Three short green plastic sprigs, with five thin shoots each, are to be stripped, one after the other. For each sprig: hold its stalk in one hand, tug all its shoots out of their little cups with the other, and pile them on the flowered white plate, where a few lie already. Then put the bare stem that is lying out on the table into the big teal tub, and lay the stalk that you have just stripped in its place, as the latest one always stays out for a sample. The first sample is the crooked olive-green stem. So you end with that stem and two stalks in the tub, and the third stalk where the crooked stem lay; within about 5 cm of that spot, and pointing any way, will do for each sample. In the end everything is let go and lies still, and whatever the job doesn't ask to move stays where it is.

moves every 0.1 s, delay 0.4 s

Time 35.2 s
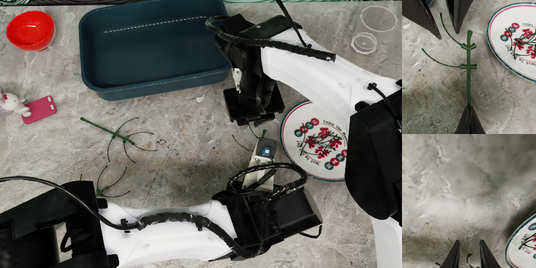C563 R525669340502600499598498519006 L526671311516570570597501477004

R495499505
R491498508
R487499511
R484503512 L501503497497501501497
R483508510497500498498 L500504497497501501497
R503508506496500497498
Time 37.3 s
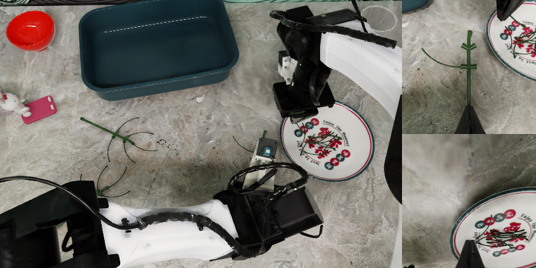C563 R552671343502600497599499517003 L526671310516571569597501477004

R511511505502497500498
R506510502501497499498
R504507502501498499514
R503507502501498499514
R491488500500492499511
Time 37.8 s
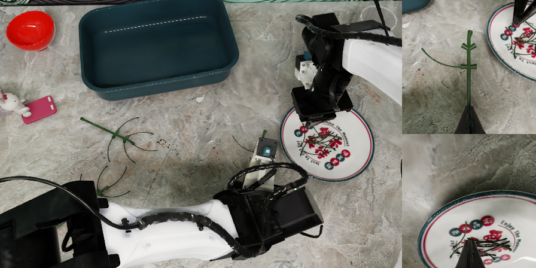C563 R559675343501600498598499518003 L526671310516571569597501477004

R478468500500486499500
R462458500501481499511
R448455500501477500510
R448469494499479499505
R455484491496482498500
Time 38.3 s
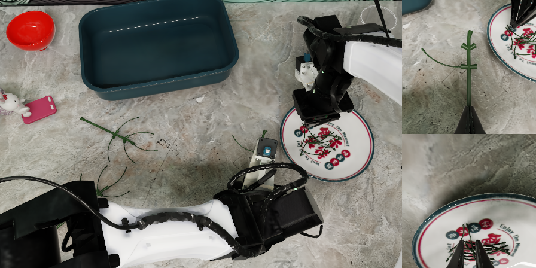C563 R558674344501600498598499522016 L526671310515571569597501477004

R461498490495485497500
R473509492493489497500
R473517486493488496500
R471519481494487497500
R465518476496486497500
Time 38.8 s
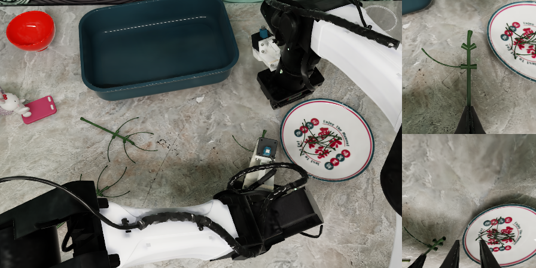C563 R535656345499600505588498547026 L526671310515571569597501477004

R472517481496488498500
R474519479496489498500
R477519480497489498500
R479519480497490498500
R487518488498492498500
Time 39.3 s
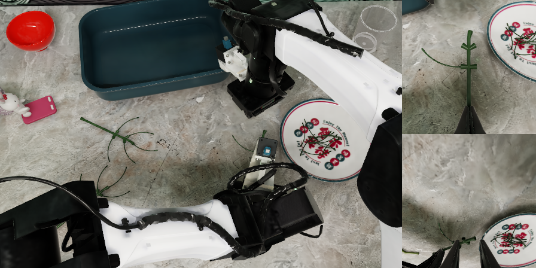C563 R522657338500600502580499560026 L526671310515571569597501477004

R496516497499495499500
R504519501
R506521500
R506521499
R504517500
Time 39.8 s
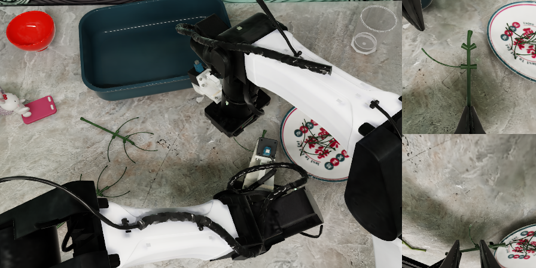C563 R515660332501600500573499568026 L526671310515571569597501477004

R503513502
R502508503
R502508503
R502509502
R503510501
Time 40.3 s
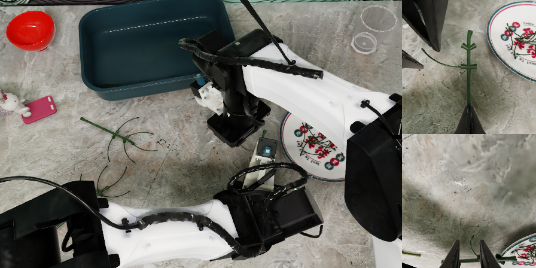C563 R518668330503600498573499568026 L526671310515571569597501477004

R503510501
R502507502
R502504503
R502503503
R502503503
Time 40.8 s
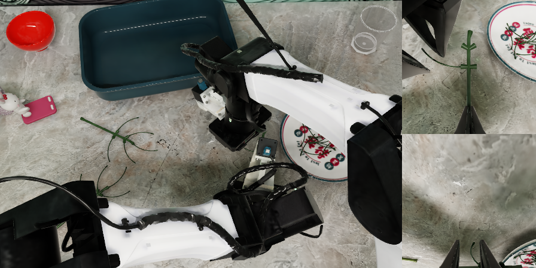C563 R518670329502600499573499568026 L526671310515571569597501477004

R502503502
R502503502
R502503501
R501502501
hold
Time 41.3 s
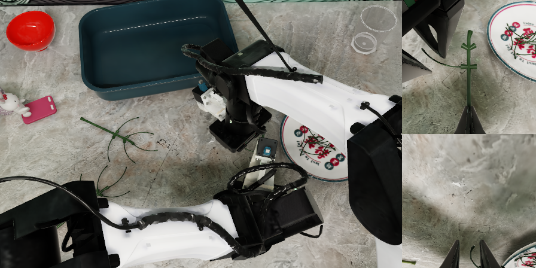C563 R518671330502600500573499568026 L526671310515571569597501477004

hold
hold
R500501500500500500475
R500501499500500500475
R500501499500500500491
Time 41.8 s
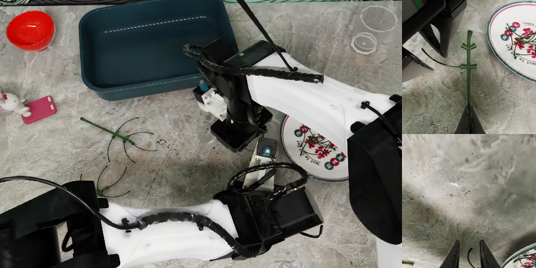C563 R519671330502600500572499569026 L526671310515571569597501477004

hold
R497501500
R493501501
R488501502
R484501504
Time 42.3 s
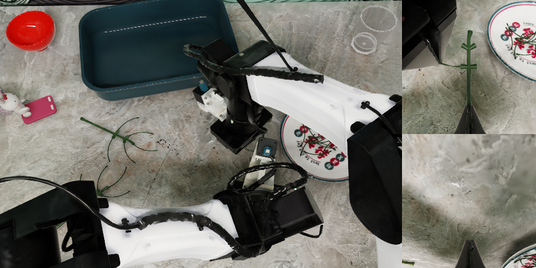C563 R518671330501600499572499569003 L526671311515570569597501477004

R478501505
R474503505 L501501499
R486496512 L502502498
R504489518 L501501498
R516485521497502498498 L501501499
R528486521496501497498
R535490517495500497498
R534495511494498496498
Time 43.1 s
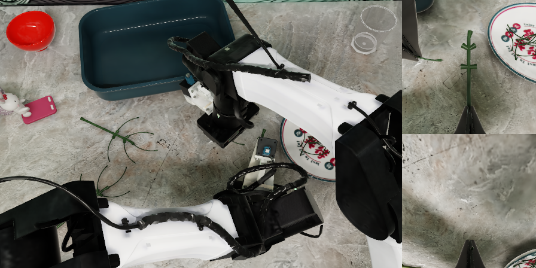C563 R512667334499600503572498570003 L526671311515570570597501477004

R536499505494498497498
R537502502496497498498
R540508498496497498498
R542510496498497499498
R537507500
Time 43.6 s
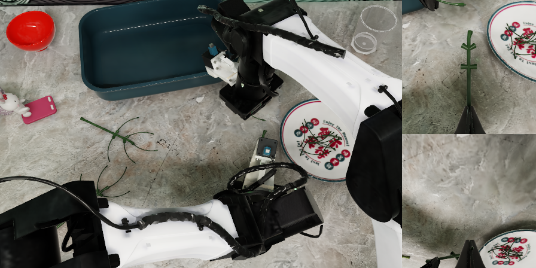C563 R525660343500600503574498567003 L526671310516571569597501477004

R533510504502497501498
R531516507503497501498
R522516506502497501498
R523519505502498501498 L485499498499502500497
R523518507503497501498 L470498495498504501497
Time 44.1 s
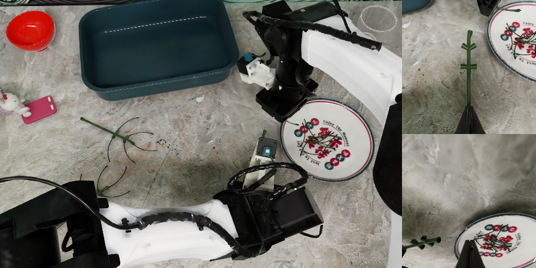C563 R542665341502600498574500567003 L526671310516571569597501477004

R519515505503498501498 L470496495498504501497
R515510505502498501498 L472489498498505498497
R509505506503498501498 L473489499498506497497
R507504505502498501498 L465493496497507499497
R504504502 L463494496496507499497
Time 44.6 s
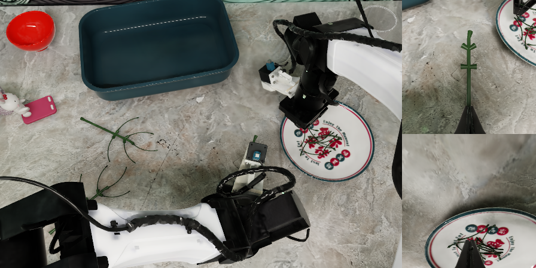C563 R554674342502600497574500567003 L517673308514573567597505475004

R503502501 L465493495496508499497
R500502500 L465494494496508499497
R499502499500499500514 L465495493496509499497
R499502498500500500514 L464496493496509500497
R499502498500500500511 L464497493496509500497
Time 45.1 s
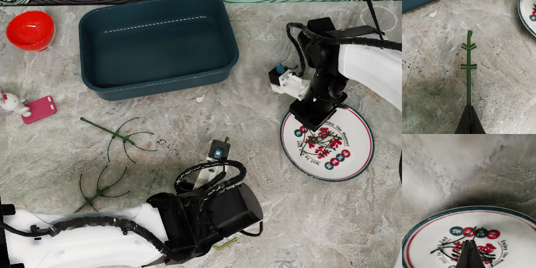C563 R557676343501600500573499568003 L500669306518576562595503468004

R494489502501498502515 L464498493496509501497
R489477506503497504514 L462500491495510502497
R485466509504496506508 L462501490494510503497
R481464504505496508500 L461502488494511503497
R478467495505496508500 L460503487493511503497
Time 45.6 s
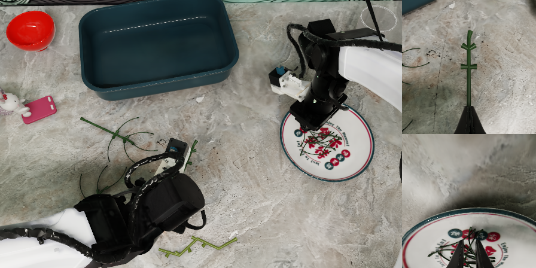C563 R557677343501600500573499569023 L485667305523578558593501462004

R478475487503495508500 L462505486493511504497
R474486473502494508500 L471505487494511504497
R473496463502494509500 L478507487494511504497
R471501458503494510500 L481507487494510503497
R469499463505494512500 L488507490495507502497
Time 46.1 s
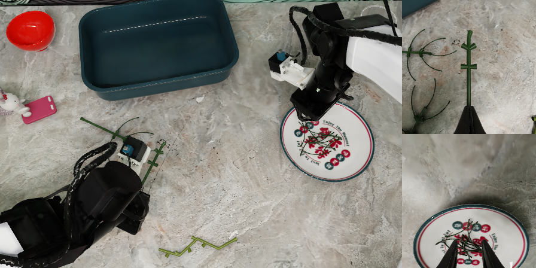C563 R553666345496600508570497571030 L467664304526580554590499457004

R468497469507495513500 L496506492496506501497
R468498470508496513500 L502506494497505501497
R474498480506497511500 L502506496497503501497
R474498480506497511500 L501505497498502500497
R472499478506497511500 L501505497
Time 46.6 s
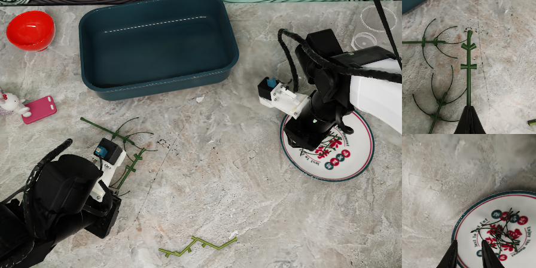C563 R544666326486598510563501578030 L460664301528583549587500450004

R470501468506496512500 L501504498
R474499477504498510500 L501502500
R475497479505498511500
R473498478505498512500
R471500467505496512500 L500499502
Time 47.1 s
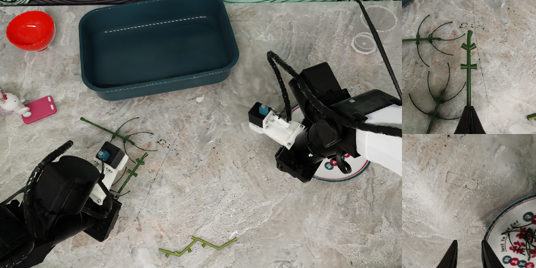C563 R538667315477596516558500581030 L460665300529584547585499448004

R475498477504498510500 L500498501
R474497479504499511500 L501498501
R473498477504499512500
R471500467505497512500
R477497478504499510500
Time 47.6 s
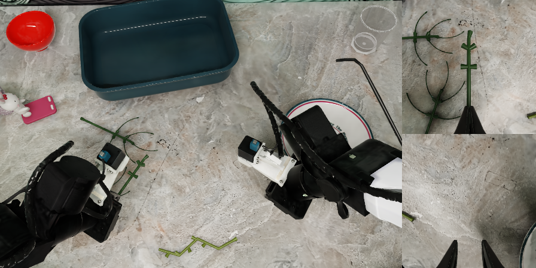C563 R531667302468593520552500585030 L460666300529584546585499448004

R477496482505500510500
R478496485505501509500
R478498480504500509500
R480497483504500509500
R482496490504502508500
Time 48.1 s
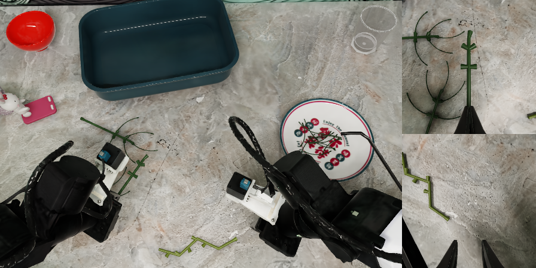C563 R523668291458588523548500588030 L460666300529584546585499448004

R484496493503502507500
R485495496503502506500
R486495497502502506500
R487495496502502506500
R487495496502502506500
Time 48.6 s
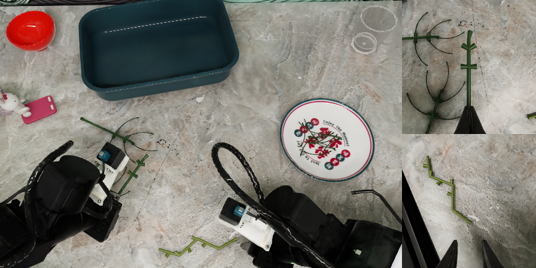C563 R518669282452584524544499590030 L460666300529584546585499448004

R488496495502501506500
R488496496502501506500
R489495499502501505500
R490495501501502505500
R490494503501502505500
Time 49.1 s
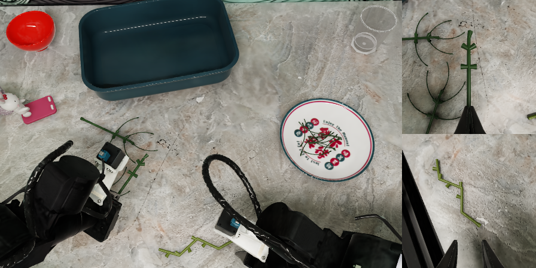C563 R516669279450582526543498590030 L460666300529584546586499448004

R491495502501501504500
R491495502501501504500
R491495501500501504500
R492496501500501503500
R495498501
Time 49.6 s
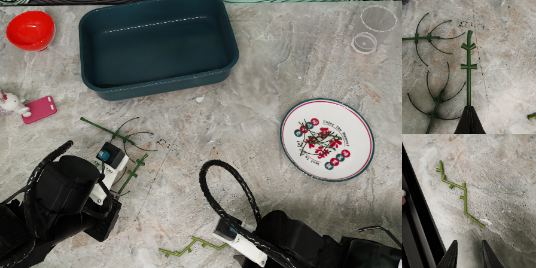C563 R515669278449582527544498590030 L460666300529584546586499448004

R497499501
R498499501
R498498501
R499499501
R499498501
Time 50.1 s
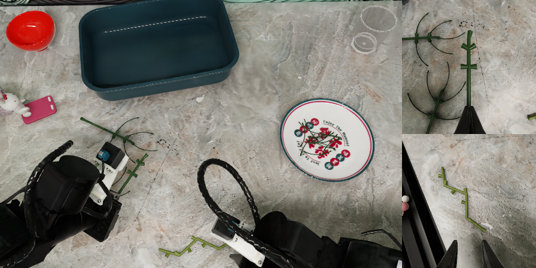C563 R514668279447580527545499590030 L460666300529584546586499448004

R499498501
R499497501
R499497501
R499498501
R499498501
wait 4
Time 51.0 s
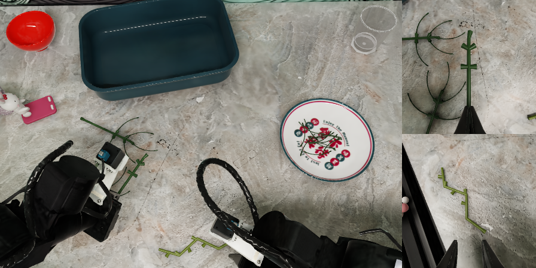C563 R513668279447580527545499589030 L460666300529584546586499448004

hold
R491511502
R480522505500499500500
R476524506
R472520508502499504500
R468511511503499507500
R473508510503500507500
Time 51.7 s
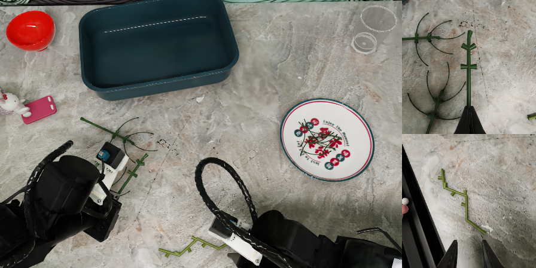C563 R512670279448581527544499590030 L460666300529584546586499448004

R482506506502500506500
R489502503502500506500
R496507500501500503500
R499508498500500502487
R502508497500500501487
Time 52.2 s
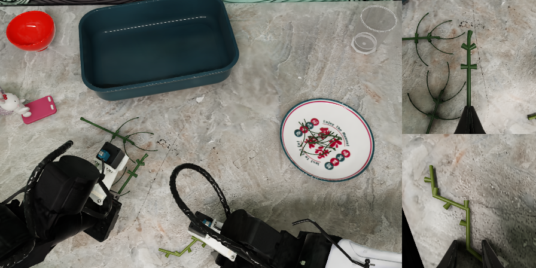C563 R504679283448581526543499590030 L460666300529584546586499448004

R504506496499500500493
R506507495
R507508495
R507508495
R506507496499500499482
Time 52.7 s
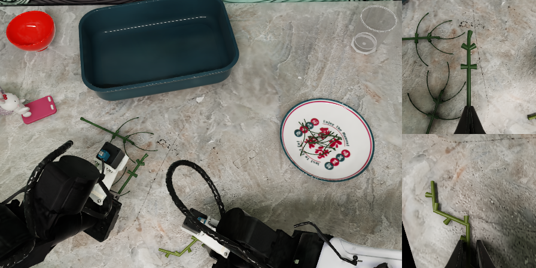C563 R501679284445579528543499590018 L460666300529584546586499448004

R505505496499500499483
R505505497499500498495
R505505497
R505505497
R505505497
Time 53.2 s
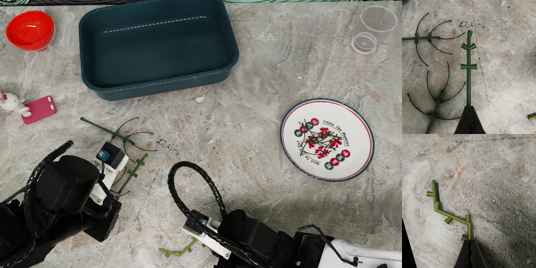C563 R502680283444578527543499590004 L460666300529584546586499448004

R504485499
R503465501
R501455516
R494448534
R494461544
R497474543
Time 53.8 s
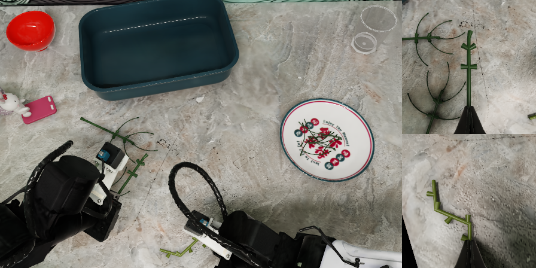C563 R504679282447580526543499590004 L460666300529584546586499448004

R496483537500495499497
R494485530500494501497
R491482527501494503497
R490480525502494504497
R490480523503495504497
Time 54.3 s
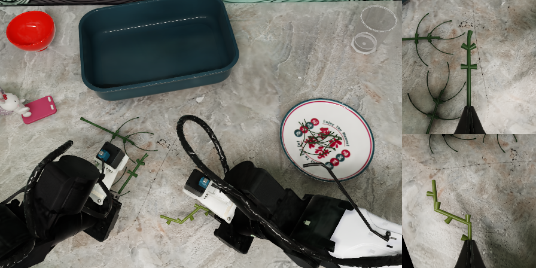C563 R504667299450582528548499588004 L460666300529584546586499448004

R490481521503496504497
R490482518503496504497
R491483517502496504497
R491483516502497504497
R491483516503497504497
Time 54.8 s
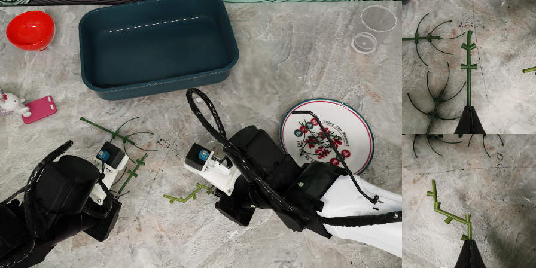C563 R504665305450582526546500589004 L460666300529584546586499448004

R491483516503497504497
R491483516503497504497
R491484513503497505497
R491484510503497505497
R491485509503498505497
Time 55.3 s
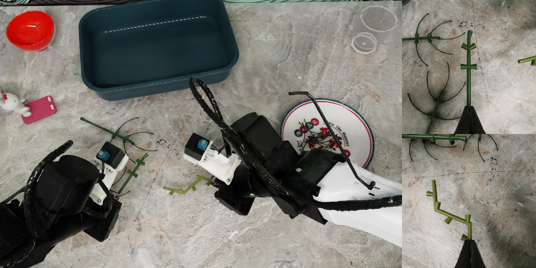C563 R504664309450583526545500589004 L460666300529584546586499448004

R492485509503498504497
R492485509503498504497
R492485509503498504497
R492487508503498504497
R495492505502499503497
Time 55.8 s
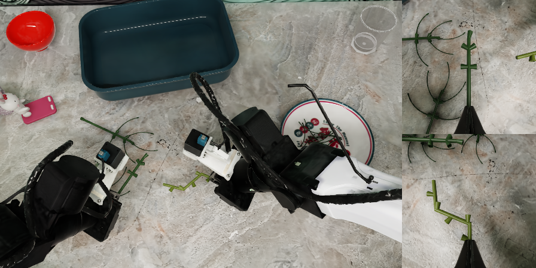C563 R504664310449582525545500589004 L460666300529584546586499448004

R497497502
R498498501
R498498502
R499498502
R499498502
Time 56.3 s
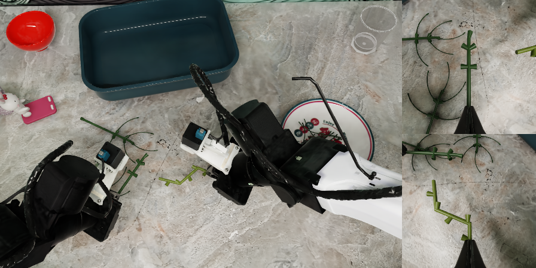C563 R502661312447580526543500590004 L460666300529584546586499448004

hold
hold
hold
hold
R498497515501503501497
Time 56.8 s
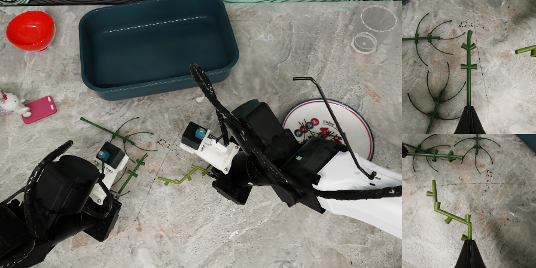C563 R502660312446580527543499590004 L460666300529584546586499448004

R496495530502506502497
R495495532502507502497
R495495535503508503497
R495494536503509503497
R495493543503511503497
R496494535503510503497
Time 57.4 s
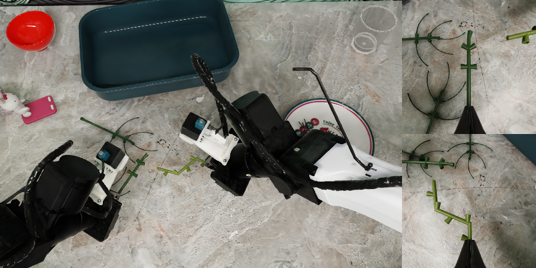C563 R501659319446578530547498588004 L460666300529584546586499448004

R496495535503510503497
R497497537503511503497
R496496545503512503497
R498497537503511502497
R498496537503511502497
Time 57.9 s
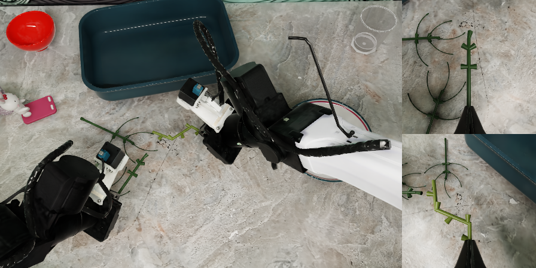C563 R499657333445575538555498584004 L460666300529584546586499448004

R497497538503511503497
R496498546504513503497
R498500537503511503497
R498499537503512503497
R498498540503512503497
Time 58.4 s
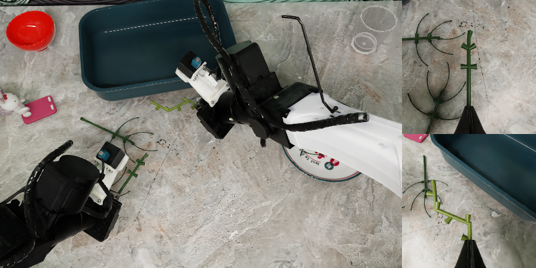C563 R497655348447572546563497577004 L460666300529584546586499448004

R496496548504513503497
R499497538504511503497
R499499537503512503497
R499499538503512503497
R496498547504513504497
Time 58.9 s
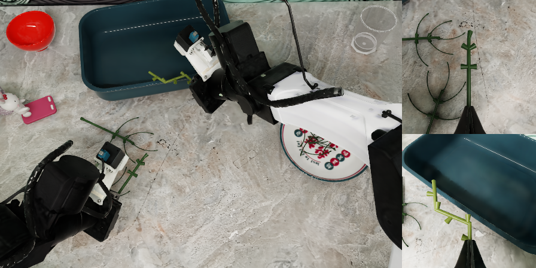C563 R495655364450568554572497569004 L460666300529584546586499448004

R500500537503512502497
R501501536502512502497
R500500538502513503497
R498499545503514503497
R502504531501511502497
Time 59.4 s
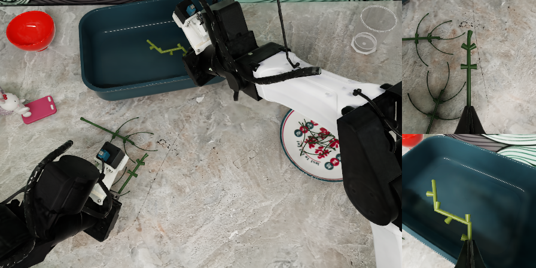C563 R493655380454563563579497561004 L460666300529584546586499448004

R504508529499512501497 L505501496500507500497
R504509532499512501497 L511502491500514500497
R502506533500512502497 L513502490500515500497
R504518528498511500497 L517503487500520500497
R506531523495509498497 L521503484499524500497
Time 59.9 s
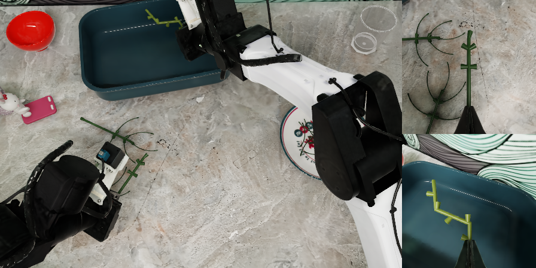C563 R491653394458558570585498552004 L460666300529584546585499448004

R505544515494507497497 L524504481499528500497
R507554506491506496497 L525505480499530500497
R508554499490505495497 L526504479499530499497
R506545499492504496497 L527502480500530499497
R505531500495504497497 L528501480500531498497
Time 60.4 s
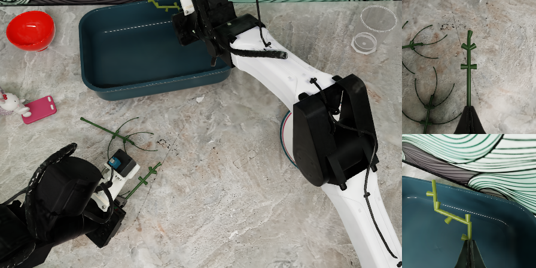C563 R489659407463556574589499545004 L465666296539584537570500428004

R505522501497504498497 L527501480500531498497
R504513502498504499497 L526502479500531498497
R504510502499504499497 L527502478500531498497
R504508502499503499527 L527504478500531498497
R505508501499503499527 L526505479499531498497
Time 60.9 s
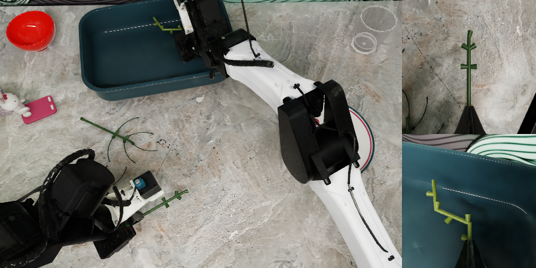C563 R490674406466564569590500544004 L472667290548585523544499410004

R506493498499503499515 L523511481499524497497
R507479495499503499500 L521515483499517497497
R508470493499503499500 L518517484499512497497
R511455490499503499500 L513521487498507498497
R512439489501503500500 L507526489498504499497
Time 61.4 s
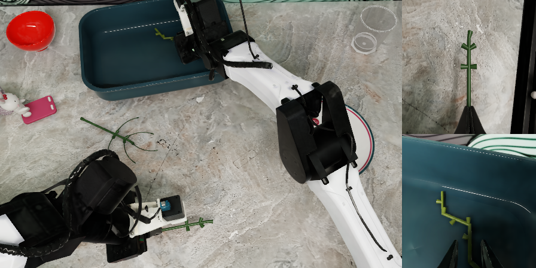C563 R490675406466564569590500544029 L481669285552585506512499401004

R512433489502503500500 L504526491497503499497
R521440484503503500500 L501521492497502500497
R531454478501503500500 L500514493
R531471479500503499500 L499510492
R532474483503503501500 L497511490497502500527
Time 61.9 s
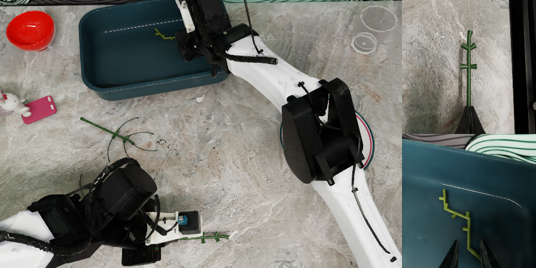C563 R492665403467565568590500544027 L486675283554584502503501400004

R532476482505502501500 L495513489496502501527
R529478480504500501500 L494513488496502502519
R517473490506500502500 L493500488495502502500
R506471499507500503500 L492490488495502502500
R500476500506500502500 L491483488496502502500
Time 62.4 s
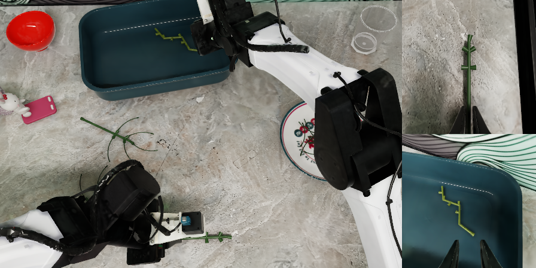C563 R504659394470569566591500541027 L488676284556583504503502400029

R499483498504500501500 L493484490496502501500
R500485497503500501500 L492489489495502502500
R500485497503500501500 L490495488494502503500
R500485497503500501500 L491494488494502503500
R499487499503500501500 L493493490495502502500
